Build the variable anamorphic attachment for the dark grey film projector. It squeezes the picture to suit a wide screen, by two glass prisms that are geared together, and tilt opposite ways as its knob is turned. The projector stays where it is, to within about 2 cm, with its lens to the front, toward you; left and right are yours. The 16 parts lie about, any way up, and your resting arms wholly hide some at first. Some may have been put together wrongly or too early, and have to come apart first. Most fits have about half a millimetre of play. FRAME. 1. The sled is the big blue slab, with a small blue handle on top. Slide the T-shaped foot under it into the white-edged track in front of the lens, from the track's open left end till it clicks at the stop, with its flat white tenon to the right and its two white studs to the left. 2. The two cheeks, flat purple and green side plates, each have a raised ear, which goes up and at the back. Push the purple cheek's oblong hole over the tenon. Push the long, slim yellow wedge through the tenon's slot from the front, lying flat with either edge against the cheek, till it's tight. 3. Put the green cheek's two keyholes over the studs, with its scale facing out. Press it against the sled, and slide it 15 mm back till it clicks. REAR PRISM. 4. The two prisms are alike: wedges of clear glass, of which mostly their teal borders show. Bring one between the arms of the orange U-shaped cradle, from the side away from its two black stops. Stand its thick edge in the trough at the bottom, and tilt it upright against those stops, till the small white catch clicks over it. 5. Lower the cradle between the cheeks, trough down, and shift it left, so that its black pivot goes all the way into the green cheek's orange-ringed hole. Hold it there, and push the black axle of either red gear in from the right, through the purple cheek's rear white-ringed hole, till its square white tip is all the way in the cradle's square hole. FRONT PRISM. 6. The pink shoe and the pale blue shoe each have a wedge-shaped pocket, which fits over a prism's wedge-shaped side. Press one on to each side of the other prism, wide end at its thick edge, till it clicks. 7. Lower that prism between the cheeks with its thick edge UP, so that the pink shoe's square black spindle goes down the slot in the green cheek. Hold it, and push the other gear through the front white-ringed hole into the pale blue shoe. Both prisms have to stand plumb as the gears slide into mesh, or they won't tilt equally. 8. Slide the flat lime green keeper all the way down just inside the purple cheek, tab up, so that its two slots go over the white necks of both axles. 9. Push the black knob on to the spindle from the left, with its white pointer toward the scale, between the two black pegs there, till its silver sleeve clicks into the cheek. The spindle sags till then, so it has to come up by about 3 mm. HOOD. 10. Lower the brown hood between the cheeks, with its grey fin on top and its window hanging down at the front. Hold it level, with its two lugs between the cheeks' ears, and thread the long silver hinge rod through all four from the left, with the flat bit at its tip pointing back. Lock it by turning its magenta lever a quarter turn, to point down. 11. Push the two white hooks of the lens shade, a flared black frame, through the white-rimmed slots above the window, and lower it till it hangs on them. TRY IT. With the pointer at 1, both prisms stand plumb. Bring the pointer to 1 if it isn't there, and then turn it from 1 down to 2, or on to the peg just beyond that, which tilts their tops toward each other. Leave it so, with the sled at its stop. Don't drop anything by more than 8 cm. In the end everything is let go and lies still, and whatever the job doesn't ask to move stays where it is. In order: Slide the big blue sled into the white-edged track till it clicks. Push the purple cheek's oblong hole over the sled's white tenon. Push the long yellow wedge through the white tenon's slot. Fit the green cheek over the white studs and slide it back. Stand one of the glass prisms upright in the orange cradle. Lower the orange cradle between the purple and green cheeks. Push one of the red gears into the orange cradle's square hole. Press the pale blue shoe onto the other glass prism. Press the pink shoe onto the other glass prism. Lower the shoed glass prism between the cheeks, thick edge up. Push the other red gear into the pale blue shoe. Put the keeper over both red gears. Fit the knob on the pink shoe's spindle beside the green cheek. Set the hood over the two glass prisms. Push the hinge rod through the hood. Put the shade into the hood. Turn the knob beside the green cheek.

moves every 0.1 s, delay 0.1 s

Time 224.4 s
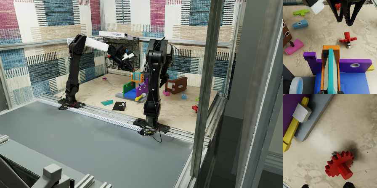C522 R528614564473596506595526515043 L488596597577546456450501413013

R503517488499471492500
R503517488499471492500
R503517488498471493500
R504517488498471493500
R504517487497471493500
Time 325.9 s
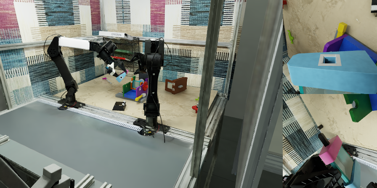C522 R488583570425557534526572436093 L472595567567574493427567516060

R498503495484505509500 L511493508506498494490
R498504495480507511500 L511493508506498495490
R497505494477508512500 L511493508505498495490
R497503493476508513500 L511492508505498495490
R497502493476508513500 L511493506504499495490
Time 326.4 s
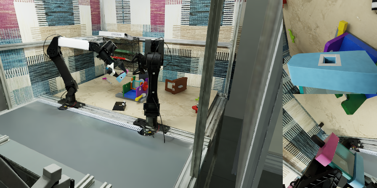C522 R487584569422556529515561422093 L473595568568573496428567518060

R497502493475509513500 L508495504503499496490
R497502493475509513500 L506497502
R496501493474509513500 L503500501
R497501493474509513500
R497501493474509513500 L500502500
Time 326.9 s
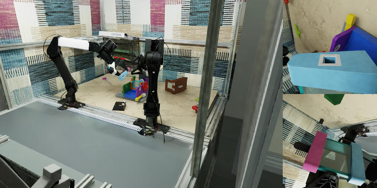C522 R487585568418552523498538408093 L475593569571570499431570520060

R497501493474508513500 L500503500
R498500493480506509500 L500503499
R498499494486503506500 L500503499
R498499494492502504500
R498499495494501503500
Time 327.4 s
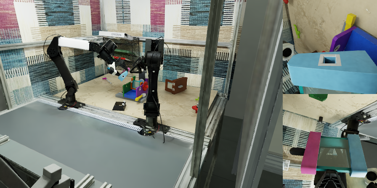C522 R486585568415549520487518402093 L475593569571570499431570520060

R499501495495500503500
R499501495496500502500
R499501496497500502500
R499502497
R499502498
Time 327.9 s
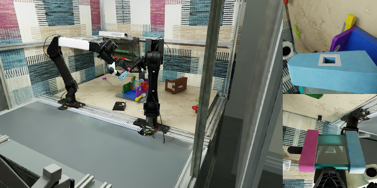C522 R486584567414548519486515402093 L475593569571570499431570520060

R500503498
R500503499
R500503499
R500502499
hold
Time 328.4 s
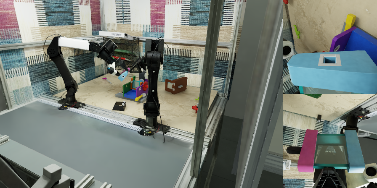C522 R486585567414547519486514402093 L475593569571570499431570520060

hold
hold
R496503500
R493505500499501500500
R492505501
R491501502
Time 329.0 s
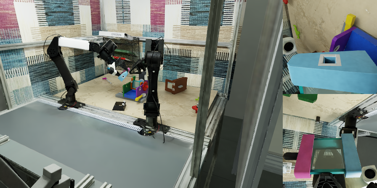C522 R486587566414547517485509402093 L475594569571571499431570520060

R491498503503501499500
R491498502504501499500
R491497502504502499500
R494495502505501498500
R497493503505501498500
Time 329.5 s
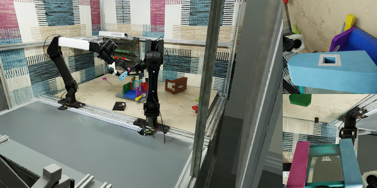C522 R482590566413547517484506401093 L475594569571571499431570520060

R499493503505501498500
R499493502505501498500
R499494502505500498500
R499494501505500497500
R500495500505500497500
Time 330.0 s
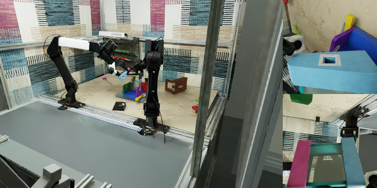C522 R482589567413546518483507402093 L475594569571571499431570520060

R500496501504500498500
R501498501
hold
hold
hold
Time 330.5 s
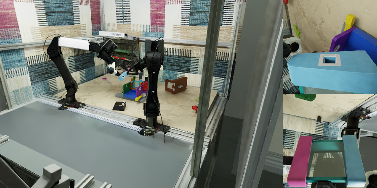C522 R482588567414547520483511402093 L475594569571571499431570520060

hold
R500500501
R499500502
hold
hold
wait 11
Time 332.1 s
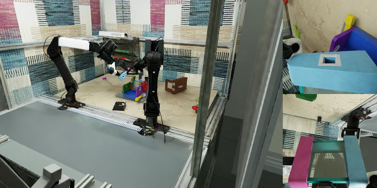C522 R482588567414547520483511402093 L475594569571571499431570520060

hold
R498501501
R496503501
R495504501
R494506501
R495508501
R495509500
R495510500
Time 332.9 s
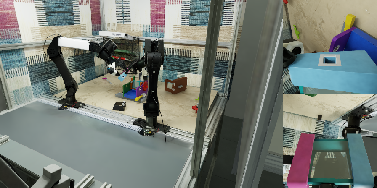C522 R479587568414547520484512402093 L475594569571571499431569520060

R495511500
R495511500
R495510500
R497509500
R499507499
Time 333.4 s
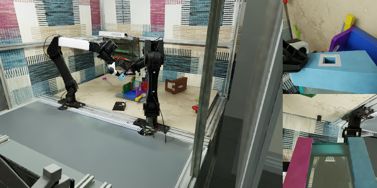C522 R477589569414547520484512402093 L475594569571571499431569520060

R500507499
R501507498
R501507498
R501507498
R501505498500500499481
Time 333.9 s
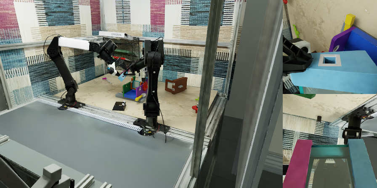C522 R476590569414547520484511402093 L475594569571571499431569520060

R501501498500500500481
R501500499500500500487
R501500499500500500487
R501500499500500500487
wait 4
L500499499500501500516
L500499499500500500516
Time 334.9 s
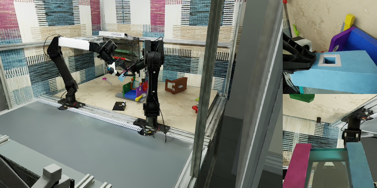C522 R476591568414547519484510402088 L475594569571571499431569520061

L494493501500500500512
R498494500 L486489504
R498492501502499502490 L476480504
R498492501 L469473504
R499493501 L474477505
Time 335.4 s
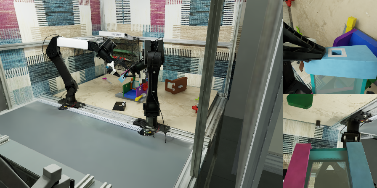C522 R477593568415549519483509402088 L473590568572569497433571520074

R500493504509496501490 L480491505501498504500
R502493507517494500490 L487505504501499506500
R502494509523491499490 L490511505501498507500
R502494510526490499490 L491509505501498506500
R501496509527488499490 L492508505501498505500
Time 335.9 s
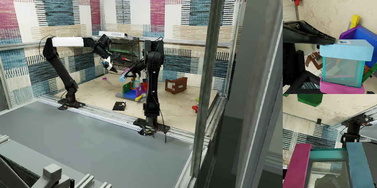C522 R478592569415548521489522403088 L469584568574567497435573520074

R501497509528488498490 L492508505501498505500
R501499508528488498490 L493507505501498504500
R501501508527488498490 L495505505501499503500
R501501508528488498490 L497503504
R501501509528488498490 L499501502
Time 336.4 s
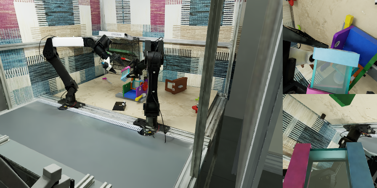C522 R479591572414545524502550414088 L467586569571570498432570520074

R501502509528488497490
R502502509528488497490
R502503509528489497490
R502504510528489497490
R501505509528489496490
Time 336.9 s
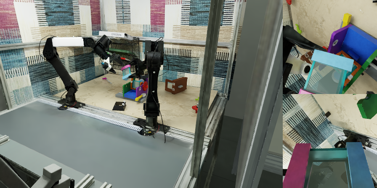C522 R480591574413541527515574434088 L467586569571571499431570520074

R501503510529489496490
R502503510529489496490
R502503510529489496490
R502504510529489496490
R501504510529489496490
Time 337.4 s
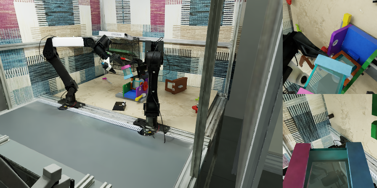C522 R481591577412538529526589463088 L467586569571571499431570520074

R499503508522492497490
R499503506514494499490
R498502504509496500490
R498502503505497501490
R499503504504498502490
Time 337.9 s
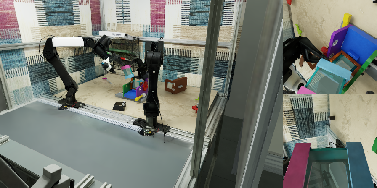C522 R482591578412536530531593482088 L467586569571571499431570520074

R499503503503498502490
R499503503502498502490
R499502502
hold
hold
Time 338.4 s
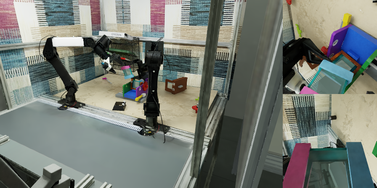C522 R481592579410534529530594485088 L467586569571571499431570520074

hold
hold
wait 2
R501501502507499498490
R501501504514496496490
R501501507521494494490
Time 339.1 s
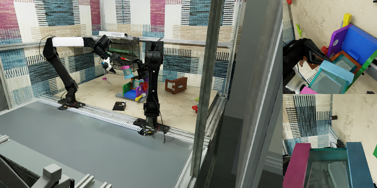C522 R481592580410533529531594488088 L467586569571571499431570520074

R500499509525493493490
R498500511527493493490
R497500511527492493490
R495501512527492493490
R495500514528493492490
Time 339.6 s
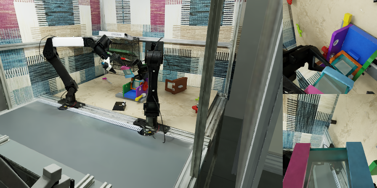C522 R481593583410531531537591516088 L467586569571570499431570520074

R494499515529493492490
R492499515529493492490
R489500516529493492490
R488500516528493492490
R486500518529493492490
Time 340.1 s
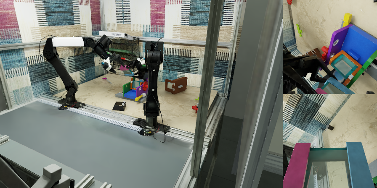C522 R480593588410528533541578547088 L467586569571570499431570520074

R485500520529494492490
R483498521530495492490
R482496523530495492490
R482494524531496492490
R482494525532497492490
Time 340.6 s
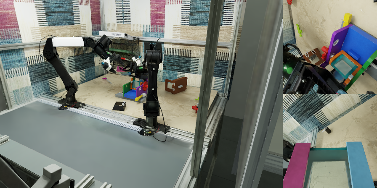C522 R473596592408524531539557572088 L467586569571570499431570520074

R482491527533499493490
R481487528534499493490
R481486527534500494490
R481485527534500494490
R486485522526502495490
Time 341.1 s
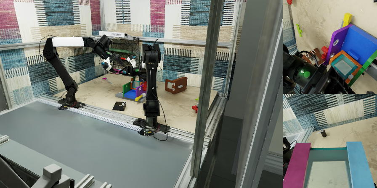C522 R466598596407519530534529589088 L467586569571570499431570520074

R487485522525503496490
R488485521524503497490
R488486521523503497490
R491488518518504497490
R491487517516504498490
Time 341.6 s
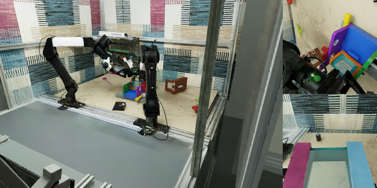C522 R461598599406515530531507595088 L467586569571570499431570520074

R491486517516504498490
R490487517516504498490
R490488517516505498490
R490488517515505499490
R493488517512505499490
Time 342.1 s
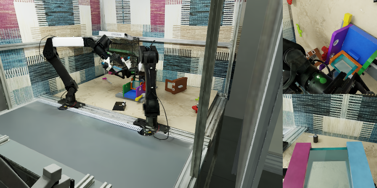C522 R457598600405512530529493595088 L467586569571570499431570520074

R496488516509506500490
R498487515507506500490
R498487514506506500490
R498489514505506500490
R498489514505506500490
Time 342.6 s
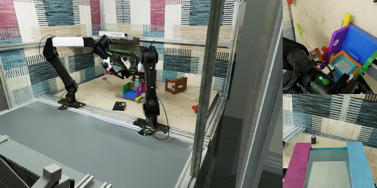C522 R456597601405511530529487595088 L467586569571570499431570520074

R499490512504505500490
R500494508502504500490
R501499505
R500501502
hold
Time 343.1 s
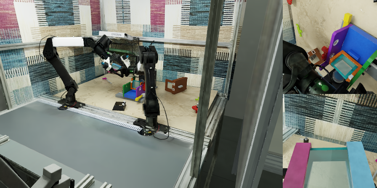C522 R456594604407510535533483593088 L467586569571570499431570520074

hold
hold
hold
hold
L500489504494495502519
L500477507489490503519
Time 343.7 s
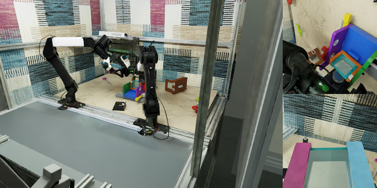C522 R456595604407510535534483593088 L467585569571570499431570520079

L498469509484486504510
L493472509481484507500
L487480507478483510500
L485484505477483511500
L483490503476483511500
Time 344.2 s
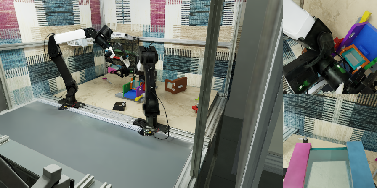C522 R456595604407510535534484593088 L470569574573569499431572496093

L482493503476483511500
L483498503476483511500
L484501503476483511500
L485504502477483510500
L486504502477483509500
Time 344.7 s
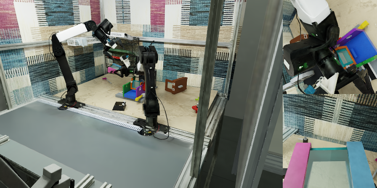C522 R456595604407510535534484593088 L467562577569572496432563463093

L487505503477483509500
L488505504477482508500
L489506503477482508500
L489507503477482508500
L490506503477482507500
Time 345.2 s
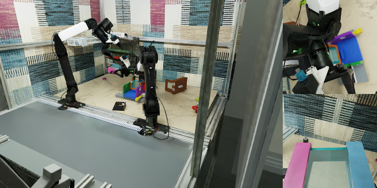C522 R456594604407510535533484593088 L464562580566574493440547435093

L490507504477482507500
L491508503477482507500
L491507503477482506500
L492507503477483506500
L491507504478482506500
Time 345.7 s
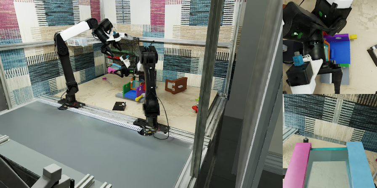C522 R456594604407510535533484593088 L463562583565575489456526414093

L492507503478483506500
L492507503477482506500
L492506503477482506500
L492506504477482506500
L492506503477483505500
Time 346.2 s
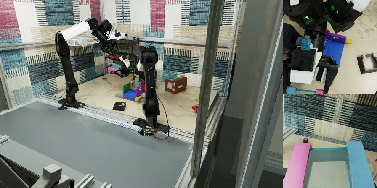C522 R456594604407510535533484593088 L461563587565574487477503403093

L492505503477483505500
L492505503477483505500
L492506503477483506500
L494506500483488505500
L493505500483488505500
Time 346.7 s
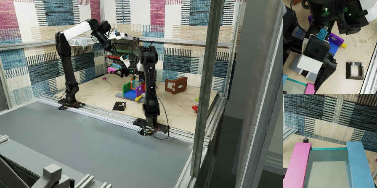C522 R456594604407510535533484593088 L459564590566573484499479402093

L493504501482487504500
L493504501484489504500
L493505501483488504500
L493505501482488505500
L493505501484490504500
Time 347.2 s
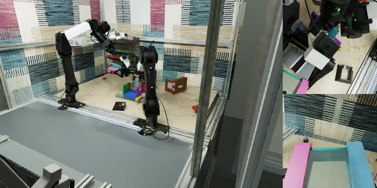C522 R456594604407510535533484593088 L458564592568571482514463408093

L495506499488494504500
L496504496493497503500
L496504495495499503500
L496504496496500502500
L496504496497500502500
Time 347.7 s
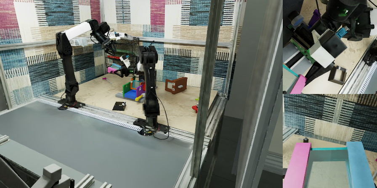C522 R456594604407510535533484593088 L457564593568571481522455413093

L497503496497500502500
L497503498
L498503499
L499502500
hold
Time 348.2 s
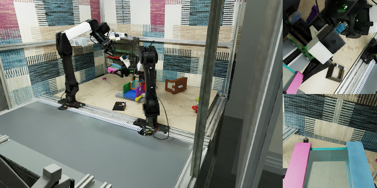C522 R456594604407510535533484593088 L457565592567571479522453414093

hold
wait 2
L499501503495495501500
L497501505489490502500
L496501507484486503500
L496501507481484503500
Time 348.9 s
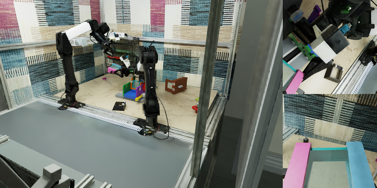C522 R456594604407510535533484593088 L456565593568571479528449418093

L496500506480484503500
L496499506480483503500
L496499505479483503500
L496498505479483503500
L495498505478483502500
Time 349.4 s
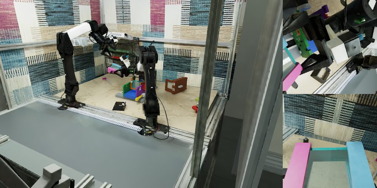C522 R456594604407510535533484593088 L454565597570568478545434440093

L495498505478483502500
L495498505478483502500
L496498505478484503500
L496500505477484503500
L496500506477484503500
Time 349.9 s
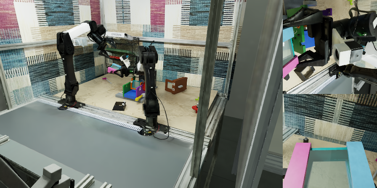C522 R456594604407510535533484593088 L452564600574564477557424469093

L495499506478484502500
L495499505478484502500
L495501505477485502500
L495503505476485503500
L495504506476485503500
